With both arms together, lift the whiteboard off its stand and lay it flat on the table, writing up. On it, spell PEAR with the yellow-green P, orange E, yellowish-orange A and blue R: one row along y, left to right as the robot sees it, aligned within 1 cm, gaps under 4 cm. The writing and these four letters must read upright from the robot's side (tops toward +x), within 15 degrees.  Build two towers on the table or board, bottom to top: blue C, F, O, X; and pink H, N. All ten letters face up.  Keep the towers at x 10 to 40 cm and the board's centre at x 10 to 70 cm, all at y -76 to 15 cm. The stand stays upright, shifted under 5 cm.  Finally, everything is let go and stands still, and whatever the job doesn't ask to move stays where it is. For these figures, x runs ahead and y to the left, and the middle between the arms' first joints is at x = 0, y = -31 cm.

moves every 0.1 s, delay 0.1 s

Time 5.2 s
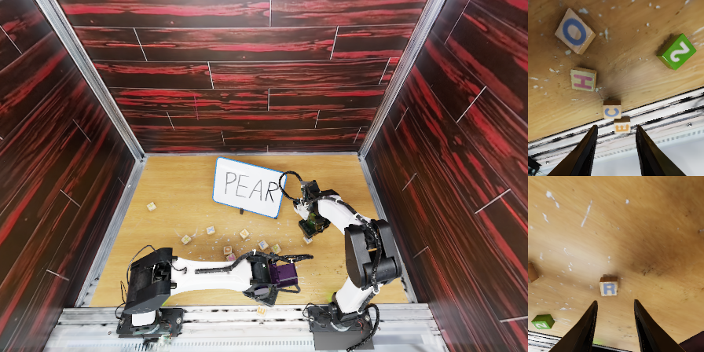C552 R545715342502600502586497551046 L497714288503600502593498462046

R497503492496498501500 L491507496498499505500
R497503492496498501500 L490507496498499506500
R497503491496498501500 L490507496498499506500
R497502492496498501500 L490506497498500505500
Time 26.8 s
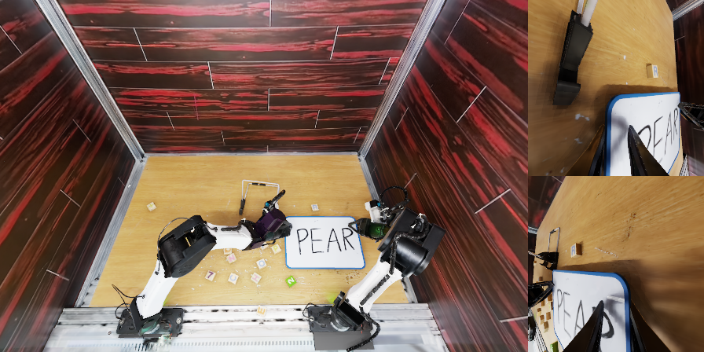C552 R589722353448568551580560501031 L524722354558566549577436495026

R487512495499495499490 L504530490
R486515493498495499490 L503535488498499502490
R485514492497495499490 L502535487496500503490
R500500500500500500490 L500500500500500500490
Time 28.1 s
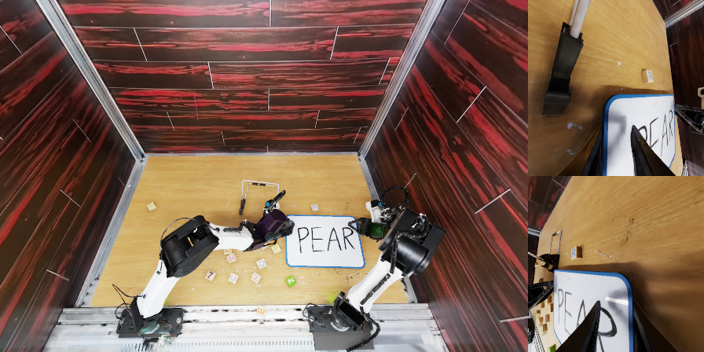C552 R590722354448567552580560502038 L525722356558562552576435493033

R505496499499501501511 L491498498499500501511
R506496499499501501508 L489498497499500502508
R506496498499502502510 L487498496498500502509
R505496497499502503506 L486498496498500502506
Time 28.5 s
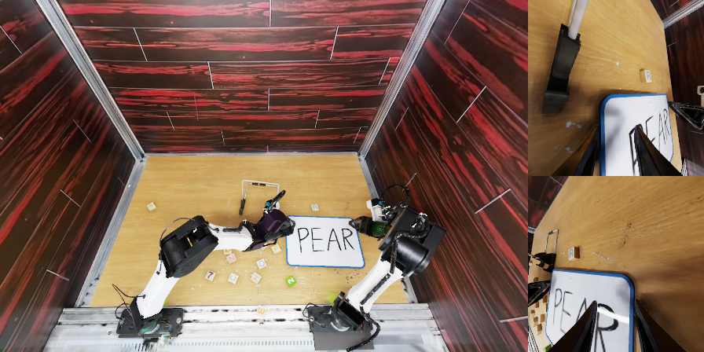C552 R592721355450569552582557504050 L525721356559562552575435493044

R504492497499502505500 L486495497
R502490497499502505500 L487493498
R499480497499502506500 L489479499
R496472496499501507500 L491465500
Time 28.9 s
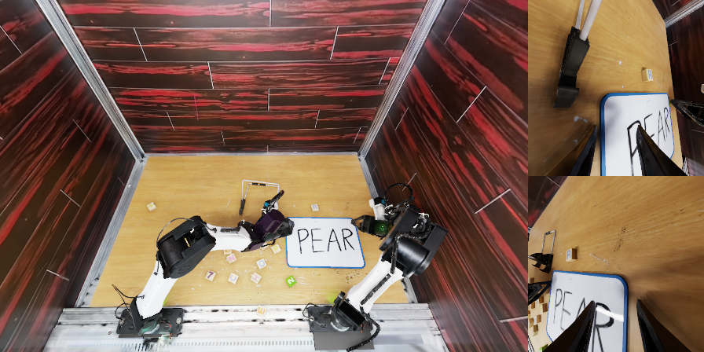C552 R594720356452570552583555503053 L523720355558563552576436493047

R490466499498501504500 L492452499497499501500
R484462503497500500500 L493443499496499500500
R474470508494499494500 L489456495490496503500
R466480513491498491500 L482475489484493506500
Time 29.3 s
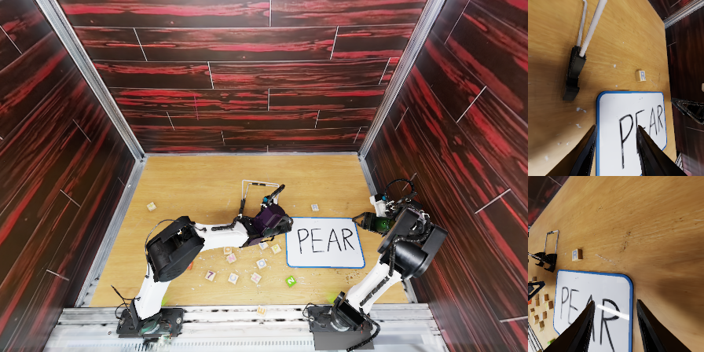C552 R592713357454574549586551504053 L522708354556567550578438495047

R464491514489498489495 L475494483479491509500
R469496513488500488495 L470505479476489512500
R473496514488501486495 L469505477475488513500
R475493516489501485500 L471501478476487512500
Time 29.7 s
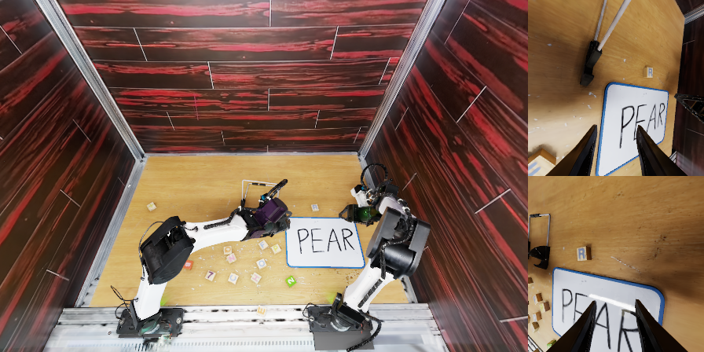C552 R579714362462586534592538507048 L516708349543581540585448513047

R474492516488501485500 L471502478477487512500
R474496513487501486500 L469507476476486514500
R474501510484501487500 L468513475476486516500
R473508506482502487500 L467517474476485518500
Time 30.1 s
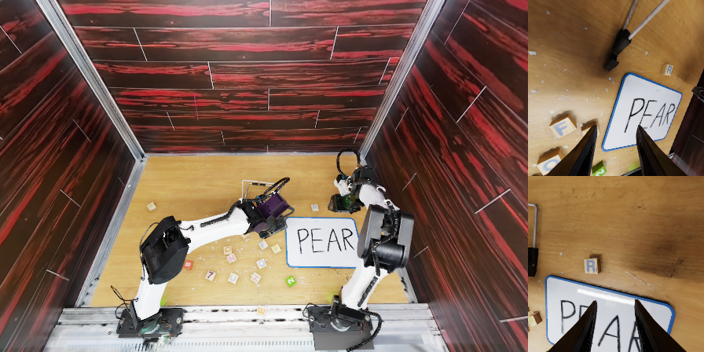C552 R570711369476593527597521512048 L511706345533590530587459528047

R473510504481501487500 L465521473476485519500
R474508502481501487500 L466520474477485519500
R484505498485503491500 L472515479482488515500
R488505495486504493500 L475513482484488514500
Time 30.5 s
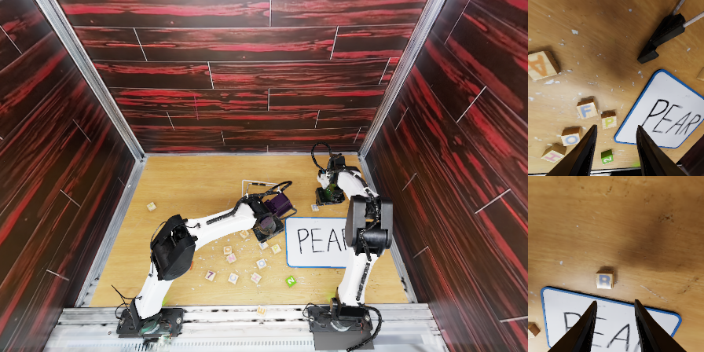C552 R559714377492599513598505518048 L505710339515598514587480545047

R490505492487504494500 L477512484486489513500
R489506495487503494500 L479512486487489513500
R487506494488503495500 L479512487488490512500
R490504491490503498500 L482508489491492509500
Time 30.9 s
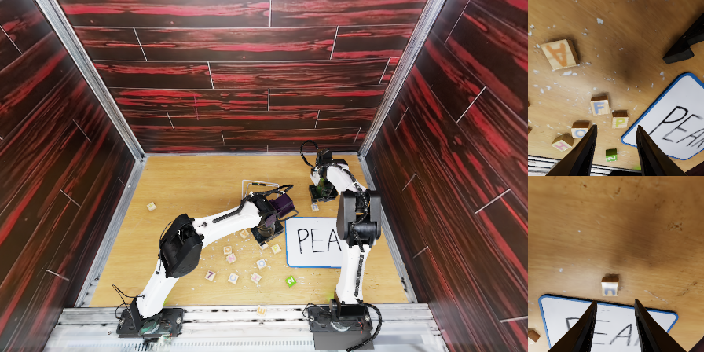C552 R556715379500600505598498519048 L502713336505600506585492552047

R497505488492505500500 L484508491493493507500
R501507488494506501500 L487509494494494505500
R500509490495505502500 L489512495495495505500
R500511491495505502500 L489514495495495505500
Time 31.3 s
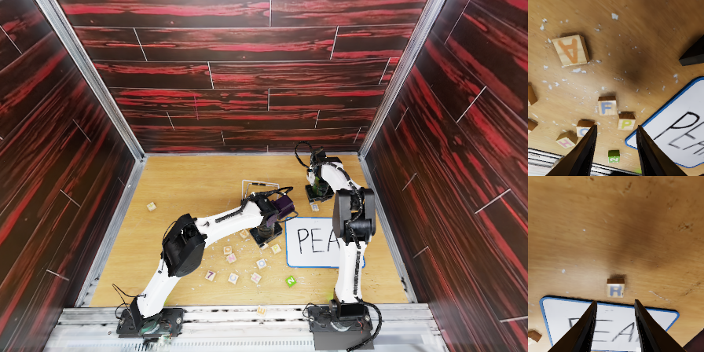C552 R555715378503600503598497520048 L501714335503600503584496554047

R500514491495505503500 L489516495495496505500
R500514490495505503500 L489514496495496505500
R499512490495505503500 L489512496495496504500
R499509491496505503500 L489511496495496504500
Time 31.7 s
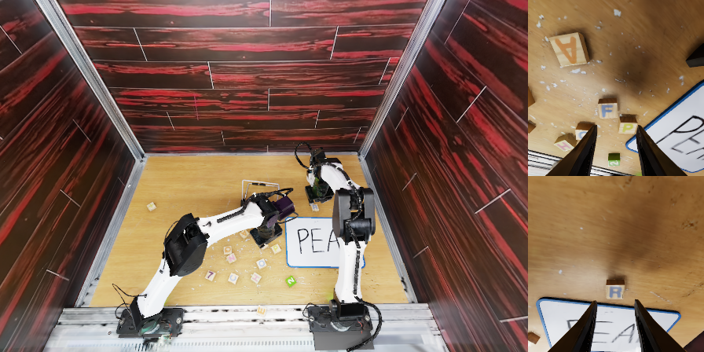C552 R555717377503600502598497520048 L500716335502600502584497554047

R499508491496505503500 L490509496496496504500
R499508491496505503500 L490509496496496504500
R499508490495505503500 L490509495496496504500
R498506492496504503500 L490508495496497504500
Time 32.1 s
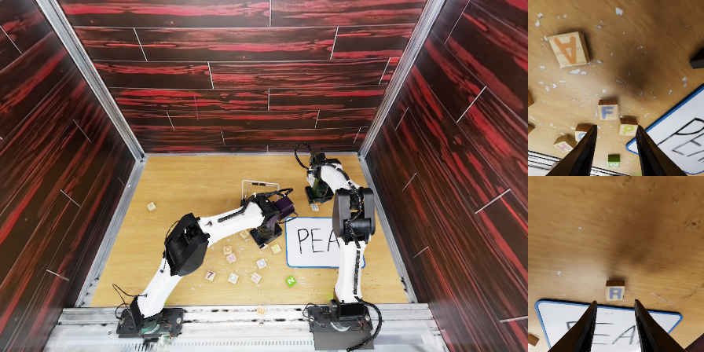C552 R555717377503600502598497519048 L500717335501600502583498555047

R498504494497503502500 L491505496497498503500
R498502495497502502500 L494502497498499502500
R499501496 L497500498
R500500497 L499499498
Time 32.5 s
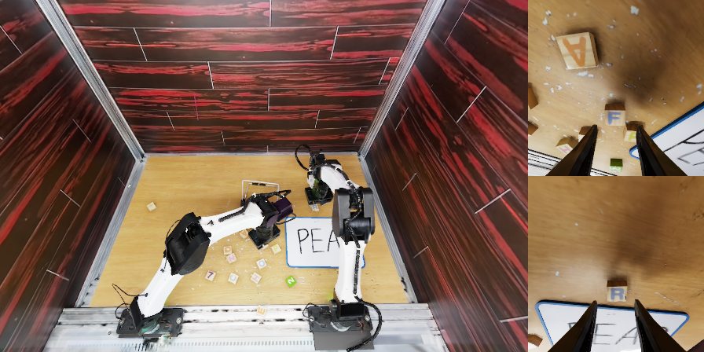C552 R555719376502600499599498516048 L498719334499600499582502557047

R500499499
hold
R500499501
R500499502
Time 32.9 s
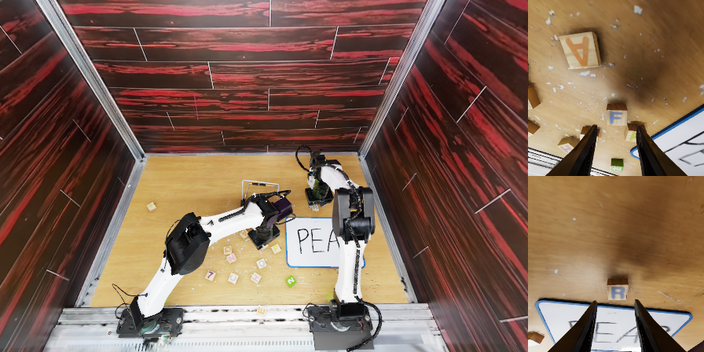C552 R555719375501600498599499515047 L498719334498600498582502557047

R500499502
R500499502
R500499502
R500499502
R500499502
R500499502
R500499502
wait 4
R500507501 L500506500
R501513501 L499514499
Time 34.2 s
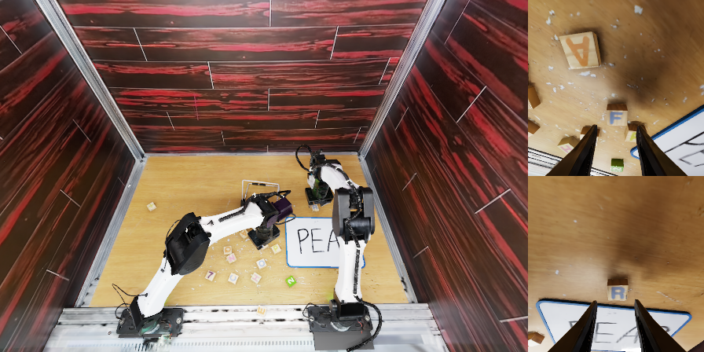C552 R555719376501600498599499515047 L497719334498600498582503557047

R501517501 L500517500501499500500
R501519501 L503517502
R501517499 L505513504502499498500
R501515498 L503513503
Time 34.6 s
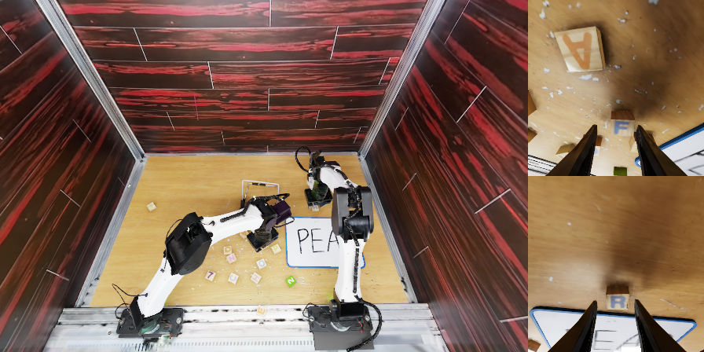C552 R555723376501600498599499515047 L496723333497600498582504557047

R501510498 L504509504501499499495
R501507498 L504506504501499499495
R501506498500499500494 L503506503501499499495
R501506497500499500494 L503506502
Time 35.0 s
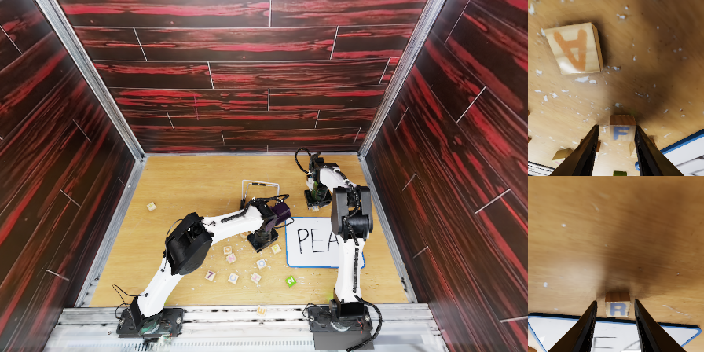C552 R555724377501600499599499515045 L497724333498600498582503557043

R501506497500499500494 L502506502
R501504497 L502505502
R501501500500500500495 L501504501500499501494
L500502500500500501494
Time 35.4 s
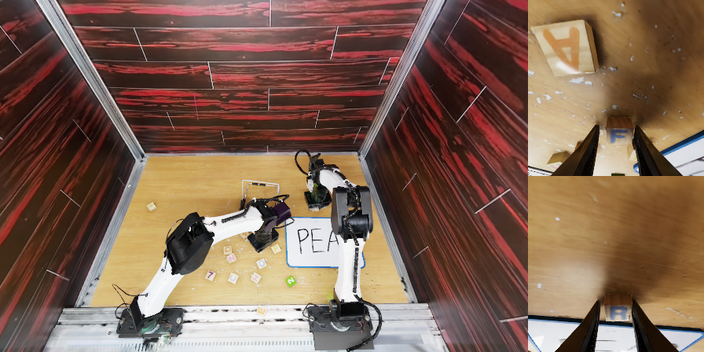C552 R555726376501600498599499516038 L497726334499600499581502558039

L500500501500500500494
hold
R500499500500500500478 L499500500500500501479
R500500500500500500478 L499500499500500501480
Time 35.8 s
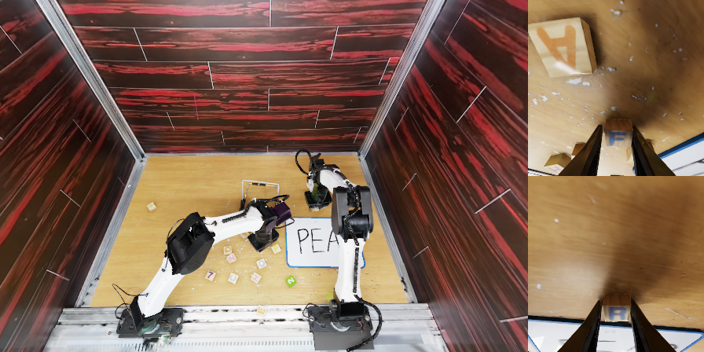C552 R555726376501600498599499516028 L498726334499600499581501558029

R500500500500500500487 L499500499500500501486
R500499500500500500487 L499499500500500501487
R500490500500500500487 L499486500500500501487
R499480500 L499473500
R502468495 L495464496500505500490
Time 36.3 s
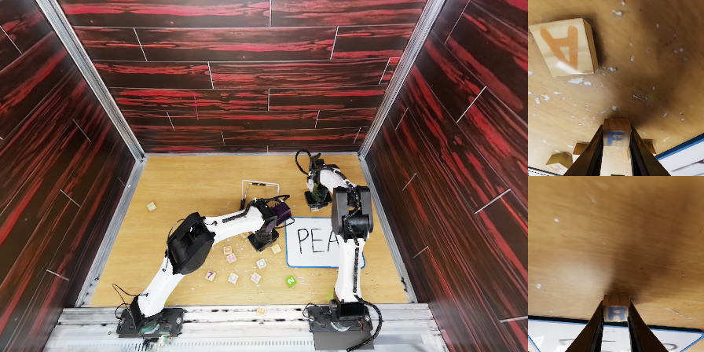C552 R555725375501600497599499516028 L497724334498600498581503558028

R505457493 L491460492501509499490
R512461480502501500490 L485467484501515499490
R518465471503502500490 L482470481502519497490
R517474470503502500490 L485476482502519497490
